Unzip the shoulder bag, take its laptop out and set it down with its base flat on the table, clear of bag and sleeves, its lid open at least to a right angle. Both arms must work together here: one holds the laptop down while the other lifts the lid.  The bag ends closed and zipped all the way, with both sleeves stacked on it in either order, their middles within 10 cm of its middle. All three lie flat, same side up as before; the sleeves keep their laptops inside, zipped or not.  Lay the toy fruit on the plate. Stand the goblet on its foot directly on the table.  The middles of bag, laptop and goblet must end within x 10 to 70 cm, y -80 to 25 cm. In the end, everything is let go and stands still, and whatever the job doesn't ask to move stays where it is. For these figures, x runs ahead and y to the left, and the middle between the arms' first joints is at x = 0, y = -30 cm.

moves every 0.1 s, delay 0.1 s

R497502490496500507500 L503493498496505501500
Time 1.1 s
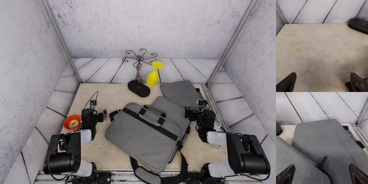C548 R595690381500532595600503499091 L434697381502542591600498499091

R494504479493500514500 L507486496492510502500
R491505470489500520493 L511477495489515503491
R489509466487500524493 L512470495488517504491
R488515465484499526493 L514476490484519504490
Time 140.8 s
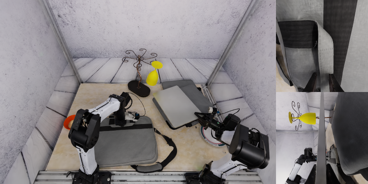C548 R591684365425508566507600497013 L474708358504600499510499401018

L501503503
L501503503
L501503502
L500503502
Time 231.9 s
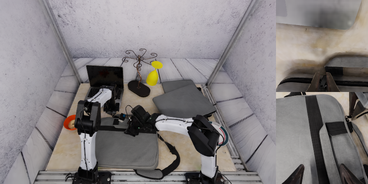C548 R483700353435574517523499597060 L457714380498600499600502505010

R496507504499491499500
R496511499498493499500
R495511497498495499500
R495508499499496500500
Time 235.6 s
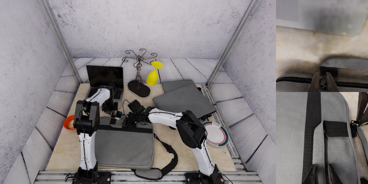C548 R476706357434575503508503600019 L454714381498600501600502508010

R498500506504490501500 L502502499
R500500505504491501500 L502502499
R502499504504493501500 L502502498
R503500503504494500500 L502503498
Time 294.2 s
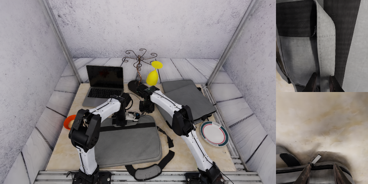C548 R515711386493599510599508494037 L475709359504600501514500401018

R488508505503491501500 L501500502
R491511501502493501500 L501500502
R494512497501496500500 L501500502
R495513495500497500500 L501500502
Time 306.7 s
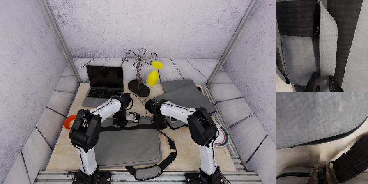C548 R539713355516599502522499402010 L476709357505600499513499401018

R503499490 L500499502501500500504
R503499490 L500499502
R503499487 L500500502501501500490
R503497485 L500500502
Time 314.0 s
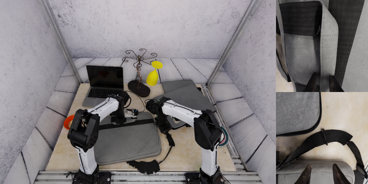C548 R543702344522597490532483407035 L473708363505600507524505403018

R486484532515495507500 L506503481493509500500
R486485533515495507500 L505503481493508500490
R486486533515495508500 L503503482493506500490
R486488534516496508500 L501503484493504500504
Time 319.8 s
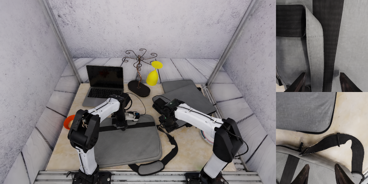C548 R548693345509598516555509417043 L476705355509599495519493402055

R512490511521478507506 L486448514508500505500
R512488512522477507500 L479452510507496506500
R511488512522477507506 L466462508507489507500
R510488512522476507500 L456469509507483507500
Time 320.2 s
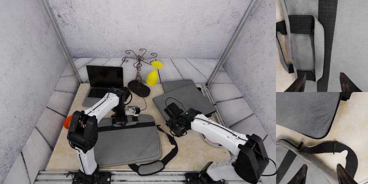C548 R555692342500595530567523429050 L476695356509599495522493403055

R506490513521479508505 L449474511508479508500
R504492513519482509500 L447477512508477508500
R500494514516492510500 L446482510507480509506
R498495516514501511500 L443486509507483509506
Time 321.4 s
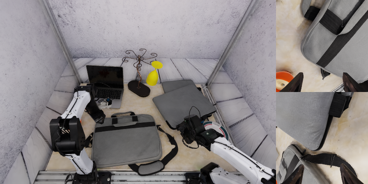C548 R566696342485582555557553437061 L438690356511599497571490430066

R502496520511517513500 L437492505505496512500
R503496520511517512500 L436493505504496513500
R504496519511517512500 L436494506503496513505
R504495520511517512500 L435495508503497513505
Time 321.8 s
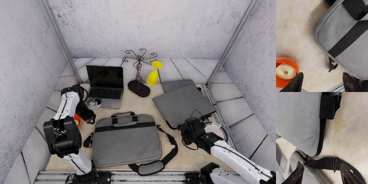C548 R568700343486579560540560431061 L422690355511599499580491440068

R505495520511518512500 L434495507502496513500
R505494520512518513505 L433495506501496513500
R506494519512518513505 L433494505501496513500
R506494519512517512500 L437494503500497513500
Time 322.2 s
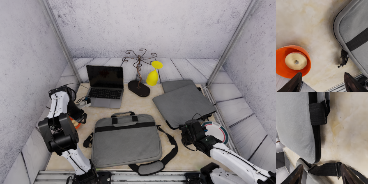C548 R570702344489576564525565428064 L409691357510599501586491449070

R504491518510513509500 L449494501499500513500
R501489517509509507500 L455493500499501513505
R499488516508506505500 L458493499499501512505
R499489514507504503500 L457493499499500512500
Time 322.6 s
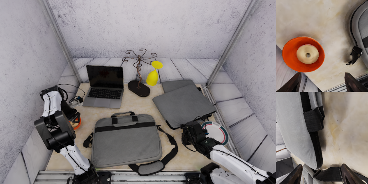C548 R571703346491573568513569429065 L399691357510600502589492455073

R499491512506503502500 L458494499498500512500
R499491511506502502500 L463494499498502512500
R499492510506501502500 L466494499498503512500
R499493508505501501500 L467493498498503512500
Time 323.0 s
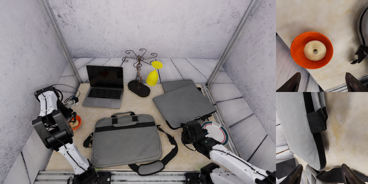C548 R571702348492570571510572431065 L393691357509600502591492460075

R499496504 L467493498498503512500
R499499501 L467493498498502512500
L468494497497502512500
L471494497497503512500
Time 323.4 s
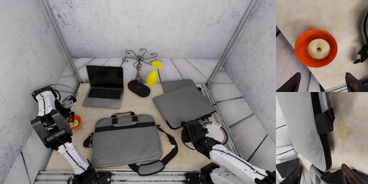C548 R572700349492568573509574433065 L391691358509600502592492461075

L474494497497504512500
L476493497498504512500
L476493497498504512500
L476493498498504512500
L476493497498504512500
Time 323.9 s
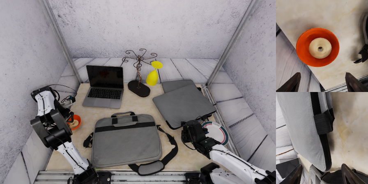C548 R572701349493568573509574433065 L389691357508600502592493462075

L478494497498504511500
L483497497498503509500
L488499498498502507500
L492500499498501505500
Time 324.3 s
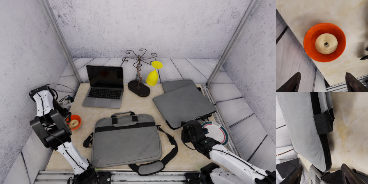C548 R572701349493568573509574433065 L385690357502600501591498459075

L495500500
L498500501
hold
hold
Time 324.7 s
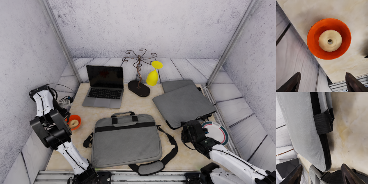C548 R572701349493568573509574433065 L383690357498600499591501458075

L502500501
L502500501
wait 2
R500506508503500501500
R499512515507500501500
R498516521510499502507
R496512526513499502507
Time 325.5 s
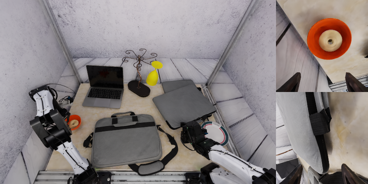C548 R571705349492568573509574433067 L383690357498600499591502458075

R495499531515499503500
R493488536517498504500
R495485529514498503500
R495487525512498503500
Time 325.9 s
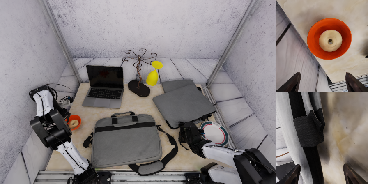C548 R571712355493564577509577437072 L383690357498600499591502458075

R494488522511498503500
R495492521509498502500
R496492517508498501500
R496490516508498501500
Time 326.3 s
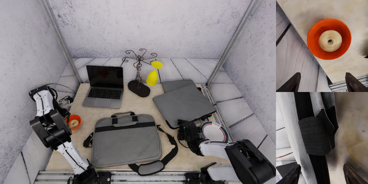C548 R571712359492559581508581442072 L383690357498600500591501459075

R496490517508498502500
R497492517507498501500
R497493517506498501500
R497491517507498501500
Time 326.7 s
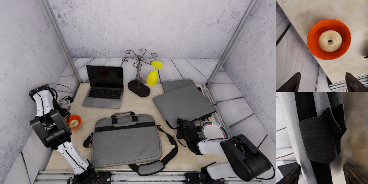C548 R570712362492556582508583444072 L383690357498600500591501459075

R496490516506498501460
R497489514506498501460
R498495508502498500460
R499503503499499501460
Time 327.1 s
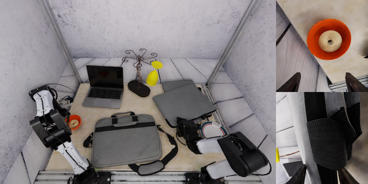C548 R570709365491550586508586450052 L383690357498600500591501459075

R499503503498499501460
R499504503498499501460
R500503502
R500503502
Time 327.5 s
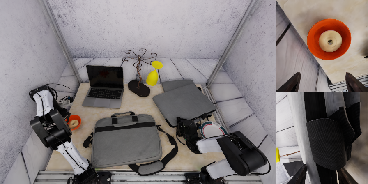C548 R570709366491550586508587451050 L383690357498600500591501459075

R500503500
R500503499
R499504498
R499504498
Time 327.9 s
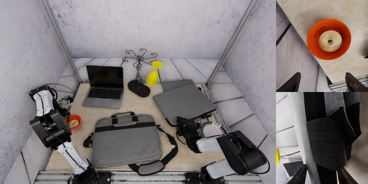C548 R570709366491550586508587451050 L383690357498600500591501459075

R499504498
R499504498
R499503498
R499502498
R499502498
R499502499
R499502499
R500502499
R500502499
R500502499
R500502499
R500502498
R500491498501500501490
R500480498503500501490
R500470498505500501490
R500464500507500501490
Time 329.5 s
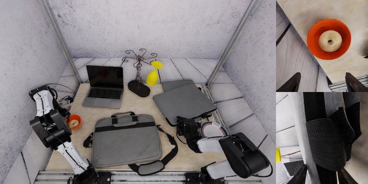C548 R570706365490550586508587451049 L383690357498600500591501459075

R501459501509501501490
R501454502511502502460
R502447501515502503460
R504440501518503503460
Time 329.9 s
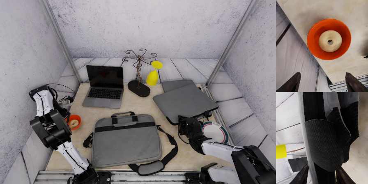C548 R570699364488548587509588452044 L383690357498600500591501459075

R505434501521504503460
R505428501523504504460
R505421501525504504462
R506415501526503504463
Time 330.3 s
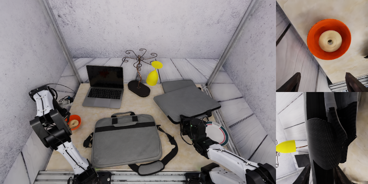C548 R570691360486543589509590458037 L383690357498600500591501459075

R505423506524504504464
R504416505525502504466
R504427507524503504468
R505415503526502505469
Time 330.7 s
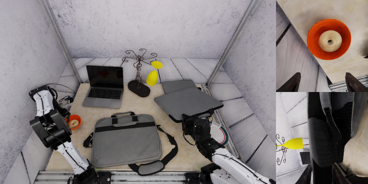C548 R570683358484539591508592461032 L383690357498600500591501459075

R504422505526502505469
R504424508526502505490
R503427512527503505490
R503427513527503505490
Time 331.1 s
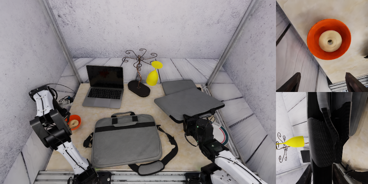C548 R571681355483540590509591461031 L383690357498600500591501459075

R503427513527503505490
R503427513527503505490
R502413508530502506490
R502417509529501505490
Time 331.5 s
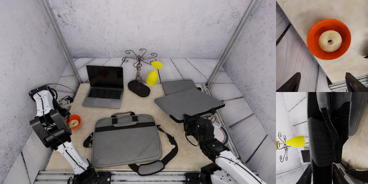C548 R571677355483539591508592462031 L383690357498600500591501459075

R501426509527501505490
R501415507530500505490
R500417508531500505490
R500418509531500505490
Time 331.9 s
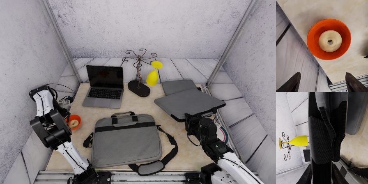C548 R572675354482540590508592461031 L383690357498600500591501459075

R499422512532500505490
R499422514532501505490
R499422514532501505490
R499422514532501505490
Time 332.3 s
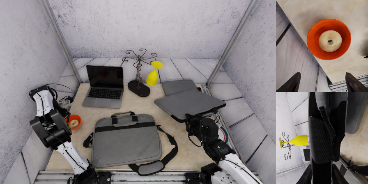C548 R572674353482540590508592461031 L383690357498600500591501459075

R499423514532501505490
R499425514532501505490
R499427515531501505490
R499429515530501506490
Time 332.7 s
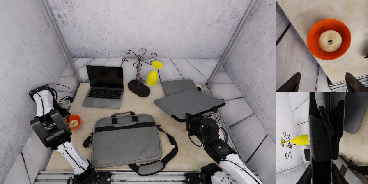C548 R572673353482539590509592462031 L383690357498600500591501459075

R498432515529501507490
R498437514528501507490
R498440513527501508490
R498442513526502509490
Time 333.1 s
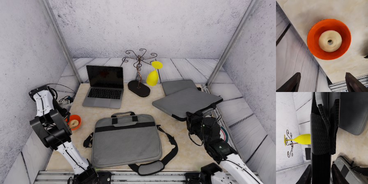C548 R572670353482537591511593465031 L383690357498600500591501459075

R498442513526502509490
R498444512525502509490
R499446511524501509490
R499450510522501508490
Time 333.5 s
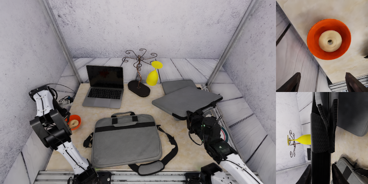C548 R572667354483532593510594469031 L383690357498600500591501459075

R497453509521500508490
R496457508519500507490
R496458508518499507490
R497459508518500507490
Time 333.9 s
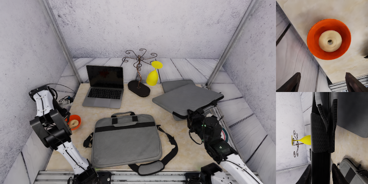C548 R572666355483530594510595471031 L383690357498600500591501459075

R497459508518500507490
R496459508518499507490
R496459508518499507490
R496459508518499507490
R496459508518499507490
R496459507518499507490
R496459507518499507490
R496459507518499507490
R500500500500500500490
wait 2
R500492502504500501490
